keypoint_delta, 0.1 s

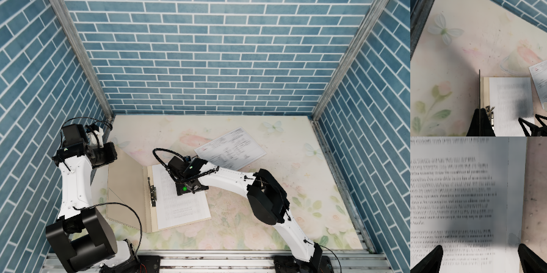R -46 865 425, -6 95 30, 97 -1 23, 83. L -337 692 472, 15 78 61, 91 -35 21, 3. Camera 896, 1 78 63, 100 -1 0

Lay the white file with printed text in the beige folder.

R498485499496501498505501500 L499499501493502499501498501
